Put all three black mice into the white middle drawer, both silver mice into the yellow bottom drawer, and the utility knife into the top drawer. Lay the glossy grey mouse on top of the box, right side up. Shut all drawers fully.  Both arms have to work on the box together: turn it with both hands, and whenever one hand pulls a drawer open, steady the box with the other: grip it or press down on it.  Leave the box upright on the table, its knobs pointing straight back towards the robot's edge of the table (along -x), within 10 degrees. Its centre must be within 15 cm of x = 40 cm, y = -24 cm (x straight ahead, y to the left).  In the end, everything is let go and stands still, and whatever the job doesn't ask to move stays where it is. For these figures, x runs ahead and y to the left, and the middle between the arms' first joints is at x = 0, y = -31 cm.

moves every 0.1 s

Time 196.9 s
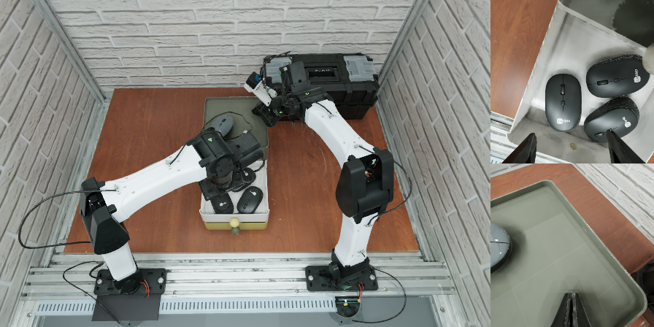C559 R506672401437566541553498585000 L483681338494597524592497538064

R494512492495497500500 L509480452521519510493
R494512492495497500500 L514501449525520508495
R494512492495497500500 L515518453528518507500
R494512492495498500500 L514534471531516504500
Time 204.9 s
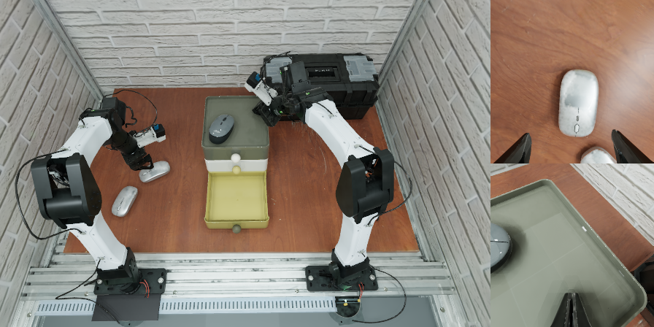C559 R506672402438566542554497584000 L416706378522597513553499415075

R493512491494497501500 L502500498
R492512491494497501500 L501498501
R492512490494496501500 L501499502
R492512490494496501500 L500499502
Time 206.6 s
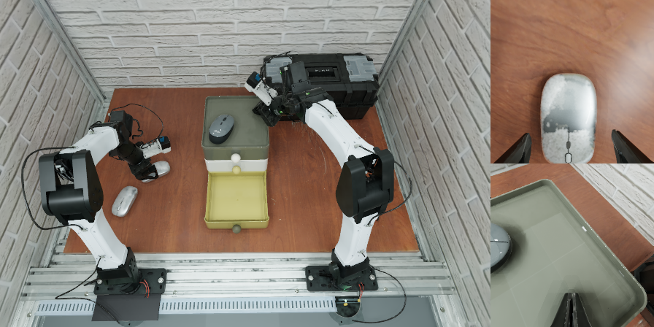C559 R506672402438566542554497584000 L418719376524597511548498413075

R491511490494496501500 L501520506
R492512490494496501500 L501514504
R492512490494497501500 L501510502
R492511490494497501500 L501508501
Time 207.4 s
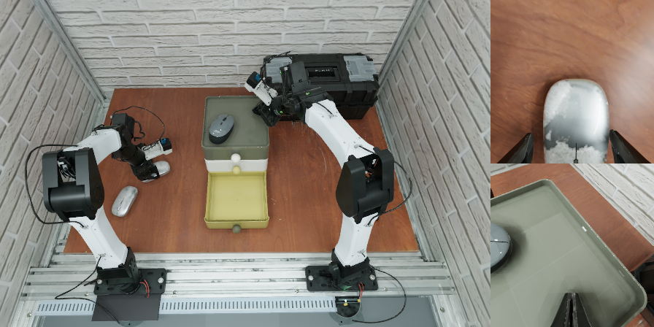C559 R506672402438566542554497584000 L418722378524596513548500412070

R493512491494497501500 L501504498499500500491
R493512491494497501500 L500501499499500500491
R493512491494497501500 L500500500500500500491
R492512490494496501500 L500499501500500500491
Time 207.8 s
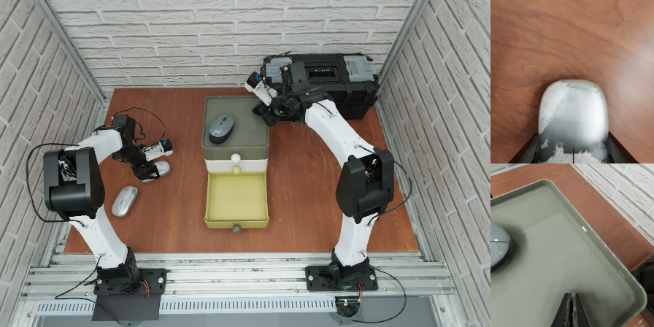C559 R506672402438566542554497584000 L418723377524596512548499412057

R492512490494496501500 L500499501500500500491
R492512490494496501500 L500499501500500500491
R491511490494496501500 L500499501500500500495
R492511490494497501500 L500499500500500500495
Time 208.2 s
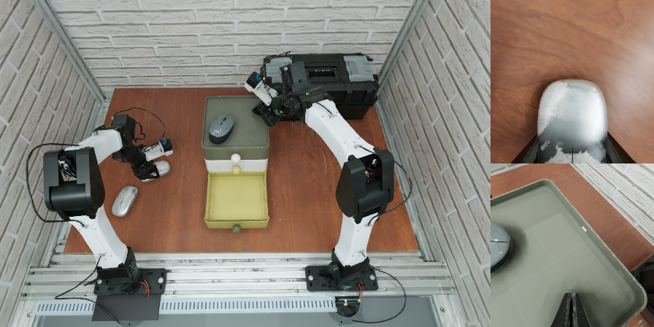C559 R506672402438566542554497584000 L418723377524596512548499412055

R492512490494497501500 L499487500500500500495
R492512490494497501500 L498474499500500500506
R492512490494496501500 L498452499
R492512490494497501500 L498432500
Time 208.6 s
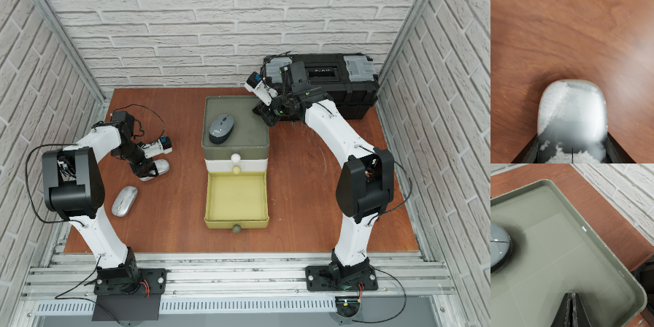C559 R506672402438566542554497584000 L418718377524597510548497412055

R492511491494497501500 L507423486502490501500
R492512490494496501500 L516422469502481501500
R493512491494497501500 L529435450500476500500
R492512490494497501500 L536449442498475500500
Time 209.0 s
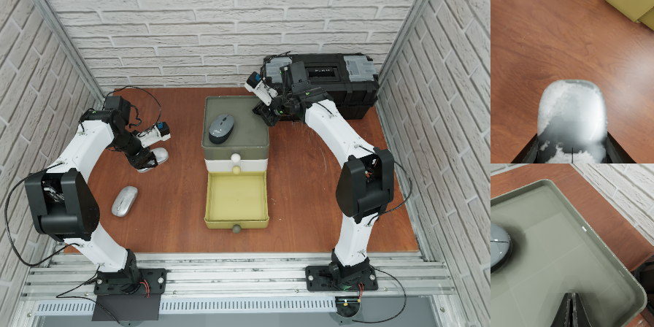C559 R506672402438566542554497584000 L425696371523596518558501418055

R492512490494496501500 L539465441496474501500
R492512490494496501500 L540472445496474502500
R492512490494497501500 L543476452497473502500
R492512490494496501500 L544478456499472502500
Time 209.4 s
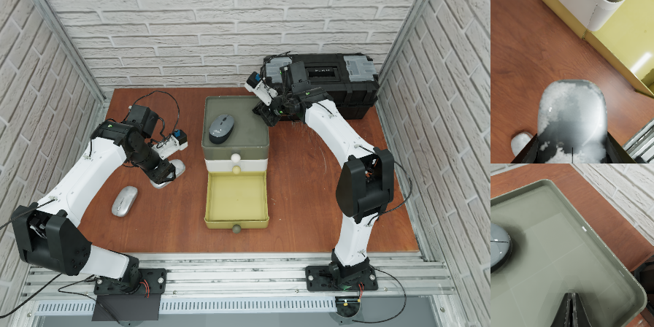C559 R506672402438566542554497584000 L444687353521596516569497428055

R492512490494496501500 L547481462500471502500
R492512490494497501500 L548484468501470502500
R491511490494496501500 L551486477502469502500
R492512490494497501500 L555485487505467501500
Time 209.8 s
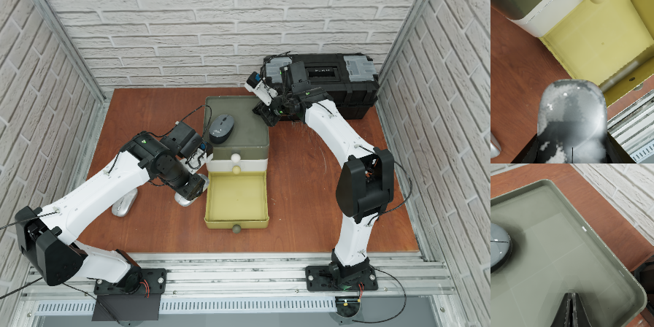C559 R506672402438566542554497584000 L465684340516598515580496440055

R493512491494497501500 L559492497505467501500
R492512490494497501500 L560499502505467501500
R492512490494497501500 L558507510505466501500
R492512490494497501500 L557513514506466500500
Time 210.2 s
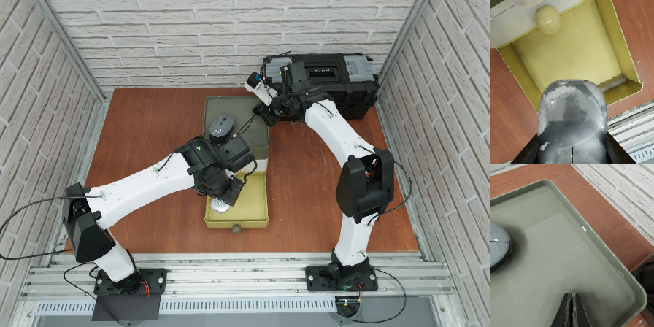C559 R506672402438566542554497584000 L488687337510598517592498460055

R493512491494497501500 L548524519507471500500
R493512491494497501500 L541532520508476499500
R492512491494497501500 L525530520508483499500
R492512490494496501500 L516523518508488498500
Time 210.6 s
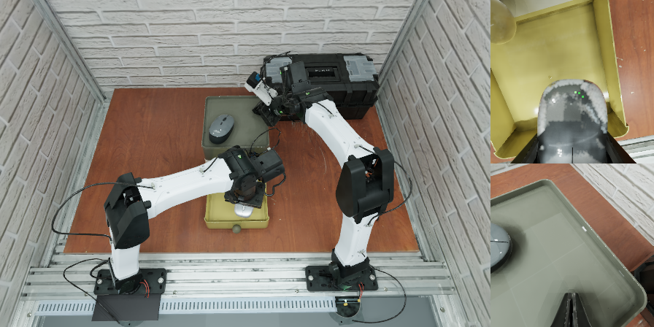C559 R506672402438566542554497584000 L500700339503598518598501478055

R492511490494496501500 L508508517509492497500
R492512490494497501500 L502500514508495498500
R492512490494497501500 L499498512507496499500
R492512490494496501500 L497497511507497500500
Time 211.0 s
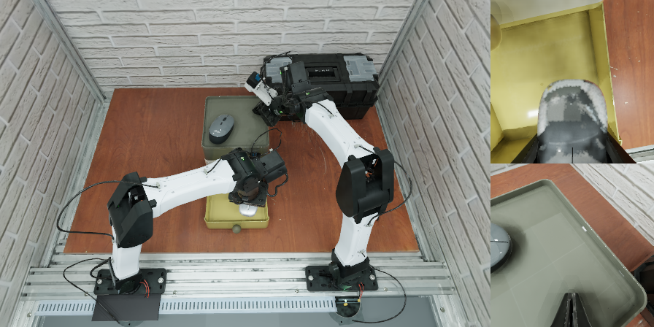C559 R506672402438566542554497584000 L503701340506598520598498481055

R493512491494497501500 L496497510506497501500
R492512490494496501500 L495497510506497501500
R492512490494496501500 L496496508505498501500
R492511490494496501500 L497496505504499500500
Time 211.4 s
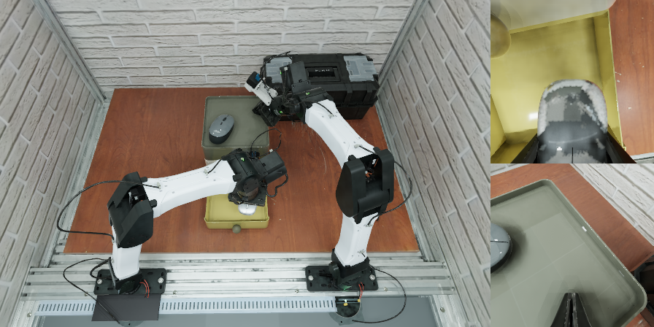C559 R506672402438566542554497584000 L502702341504597523599500483055

R492512490494497501500 L499496503
R492512490494497501500 L499496502
R492512490494496501500 L500495501
R492512490494496501500 L500495500
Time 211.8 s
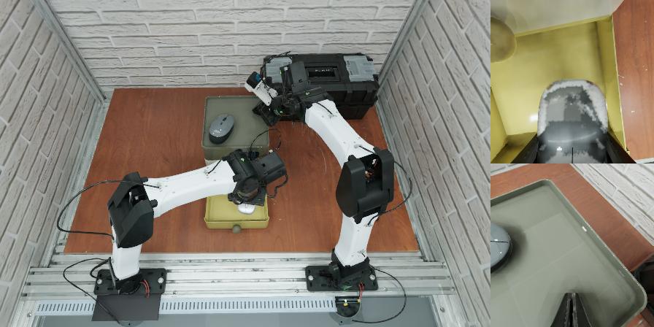C559 R506672402438566542554497584000 L501702342503597524599501483055

R492512490494496501500 L500495499
R492512490494496501500 L500495499
R492512490494497501500 L500496499
R491511490494497501500
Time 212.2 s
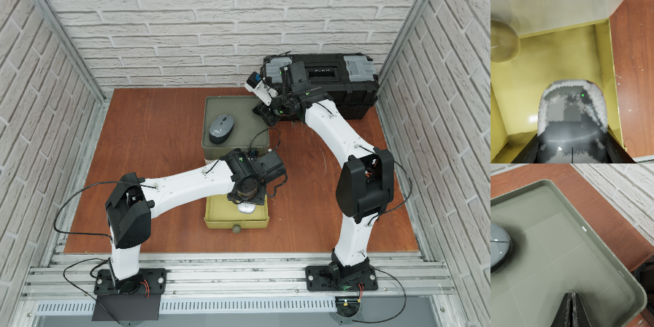C559 R506672402438566542554497584000 L501701342504597525599500483055

R492512490494496501500
R492512490494497501500
R492512490494497501500
R492512490494496501500
R493512491494497501500
R493511491494497501500 L502510500
R492512490494496501500 L503519500
R492512490494496501500 L504530500500499500500
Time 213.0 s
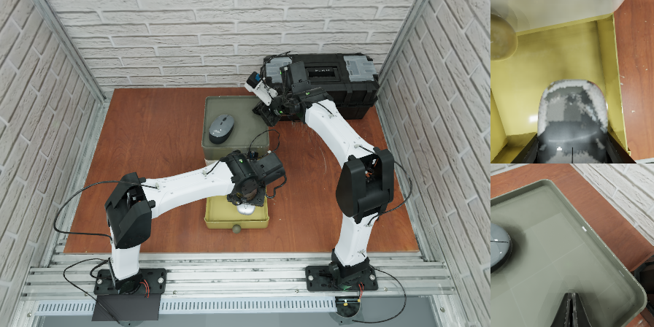C559 R506672402438566542554497584000 L501703342504597525599500483055

R491512490494496501500 L506536501
R491512490494496501500 L507538502
R492512490494497501500 L508538503
R492512490494497501500 L508537503
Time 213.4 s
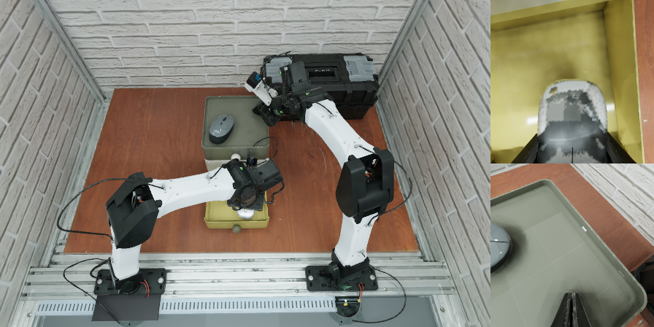C559 R506672402438566542554497584000 L501710342505597525599500484055

R492512490494497501500 L507536503
R492512490494497501500 L505530502
R493512491494497501500 L504526502
R493512491494497501500 L504520501
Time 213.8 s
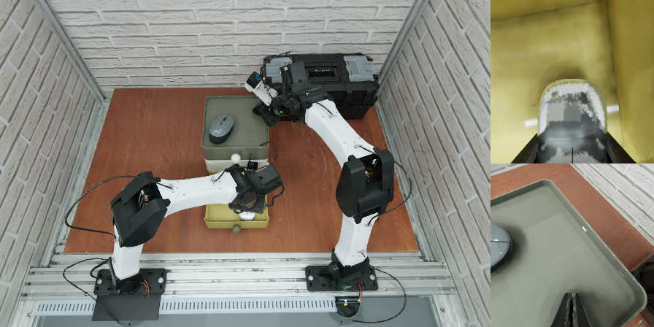C559 R506672402438566542554497584000 L502717342506596526599499484055

R492512491494497501500 L503517501
R492512490494496501500 L501515500499499503500
R492511490494496501500 L500515499498499503500
R492512490494497501500 L500515499498499503500
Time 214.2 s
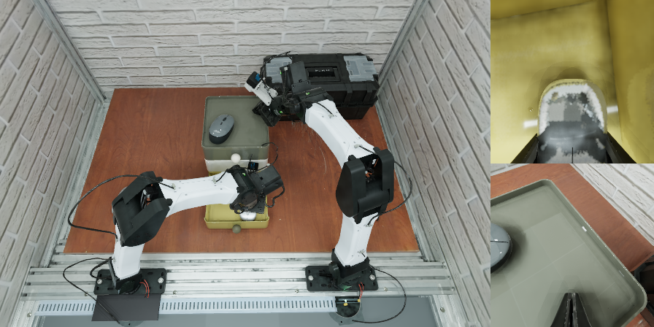C559 R506672402438566542554497584000 L502718342506596526599498484055

R492512490494496501500 L500512500499499503500
R492512490494496501500 L501505500
R492512490494497501500 L502502500
R492512490494497501500 L502502500
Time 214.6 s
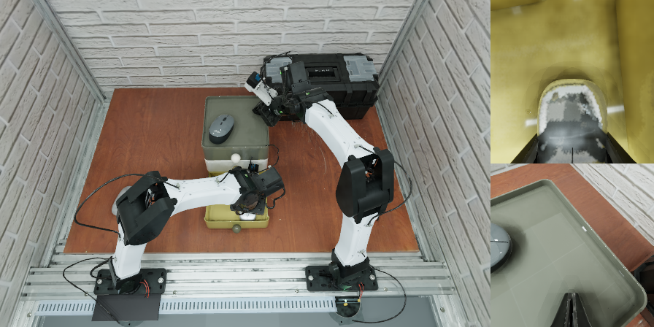C559 R506672402438566542554497584000 L502720342504597525599500485055

R492511490494496501500 L501502500
R493512491494497501500
R492511490494496501500
R492512490494496501500
R492512490494496501500
R491512490494496501500
R492512490494497501500
R492512490494497501500 L500499501
R492512490494497501500 L500496502
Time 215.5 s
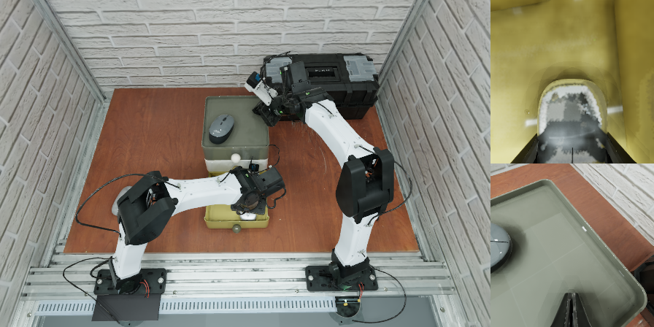C559 R506672402438566542554497584000 L502720343503597526599501485055

R492512490494496501500 L500496501499500500514
R492512491494497501500 L499496501499500500510
R492512490494497501500 L500496500500500499506
R492512490494496501500 L500493500
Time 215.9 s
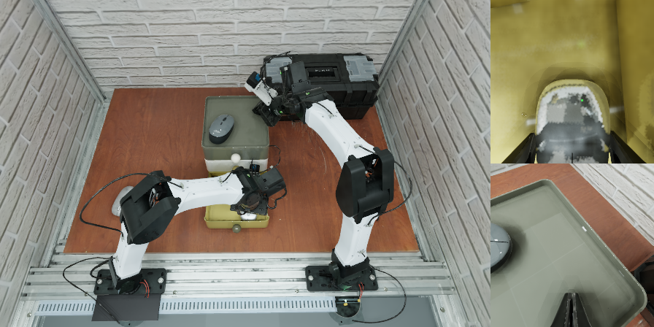C559 R506672402438566542554497584000 L502722343502597525599501485066

R493512491494497501500 L501491500
R492512491494497501500 L500492501
R492512490494496501500 L500480501
R492511490494496501500 L499470500
R492512490494496501500 L500448500
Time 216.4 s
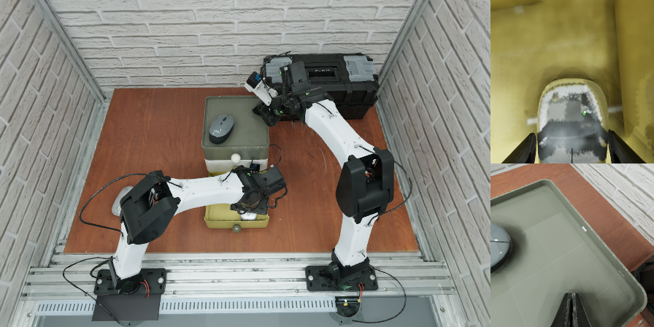C559 R506672402438566542554497584000 L503720343502597525599502485066

R492512490494496501500 L499429500
R492512490494497501500 L487419496501502498510
R492512490494497501500 L471420491501503499510
R492512490494497501500 L446437485499503502506
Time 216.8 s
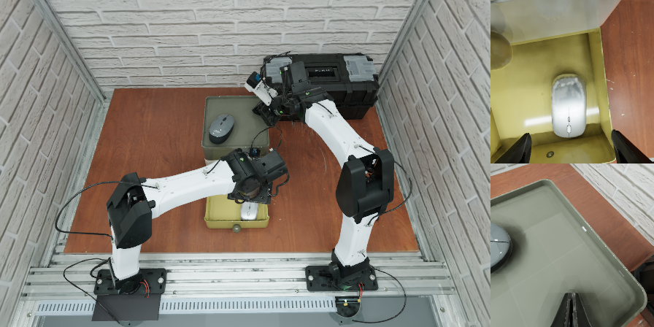C559 R506672402438566542554497584000 L502698343507596527599497484075

R492512490494496501500 L432451485499504503500
R492512490494496501500 L422467487499504503500
R492512490494496501500 L419478488499505503500
R492511490494497501500 L421486492500506502500
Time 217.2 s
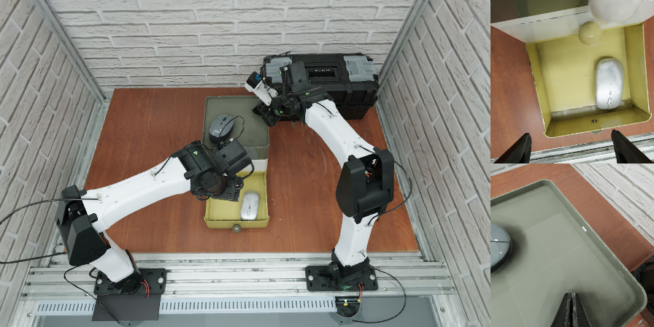C559 R506672402438566542554497584000 L479687340506596527599498484075

R492512490494497501500 L424489495500506502500
R492512490494496501500 L426494497500507501500
R492512490494496501500 L428497499500508501500
R492511490494496501500 L428502500500509501500
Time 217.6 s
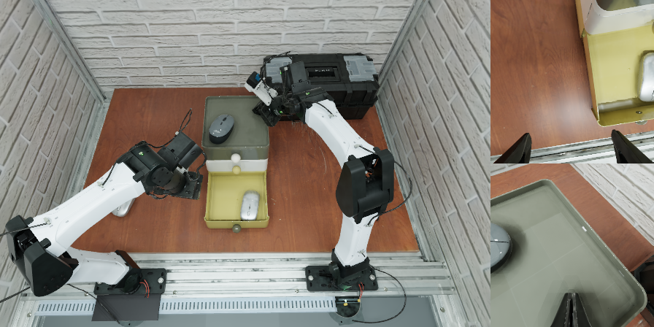C559 R506672402438566542554497584000 L453684340506596528599499485075

R492512490494497501500 L430504501501510501500
R492512490494497501500 L433508502501511500500
R492512490494496501500 L436510504501512500500
R492512490494497501500 L439514508502514499500
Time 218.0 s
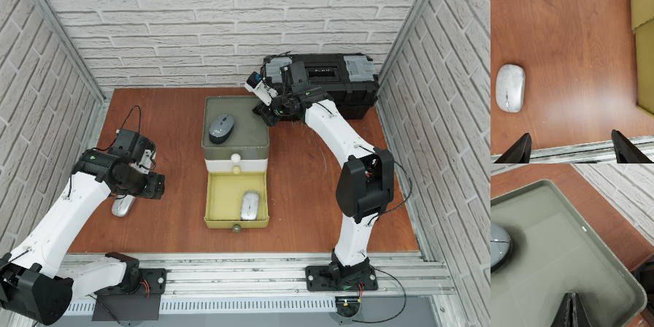C559 R506672402438566542554497584000 L427687341504596526599500487075

R492512490494496501500 L442516512503515499500
R492512490494496501500 L444520515504516499500
R492512490494497501500 L447523518505517499500
R492511490494496501500 L454531520505516499500
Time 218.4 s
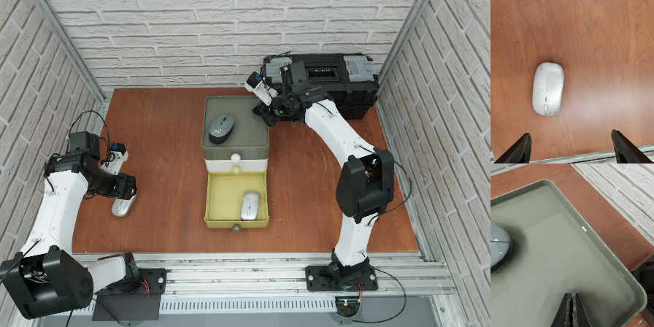C559 R506672402438566542554497584000 L406694344505597525599499484075

R492512490494496501500 L461535520506515499500
R492512490494497501500 L477530517507514499500
R492511490494497501500 L488524515507511499500
R492512490494496501500 L497512513507509499500
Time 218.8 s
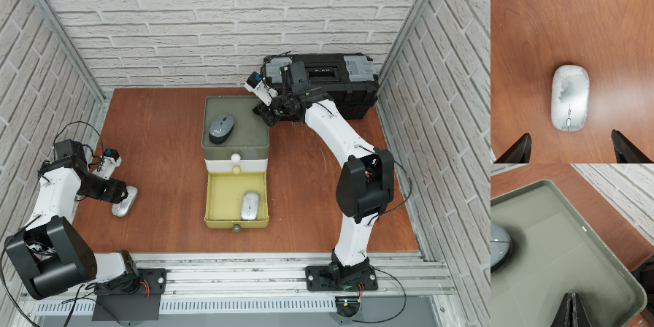C559 R506672402438566542554497584000 L397705347508597525597498476075

R493512491494497501500 L500505510506506499500
R492512490494496501500 L501501507505504499500
R491512490494496501500 L502500504504503499500
R492512490494496501500 L503501502503502498500
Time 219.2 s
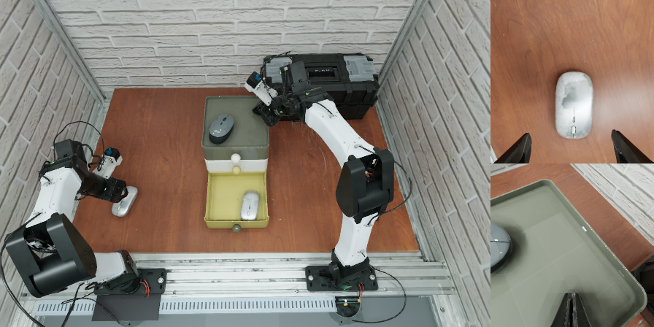C559 R506672402438566542554497584000 L396705348508596527596499473075

R492512490494497501500 L503501501502502498500
R492512490494497501500 L503501500
R492512490494496501500 L502499501
R492512490494496501500
